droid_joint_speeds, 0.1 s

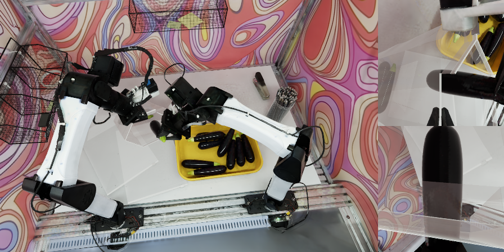R joints 52 100 103 -58 -27 71, 210 88 263, -4 69 -72, -20 -72 -67, 21. L joints -21 90 112 -90 20 41, 274 142 304, 19 -43 -88, -91 -42 1, 1. Camera -114 14 865, 50 -3 -86, -10 -99 -3

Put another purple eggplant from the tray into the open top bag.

[-0.01, 0.02, 0.05, -0.04, -0.02, -0.02, 0.89, 0.00, 0.00, 0.00, 0.00, 0.00, 0.00, 1.00]
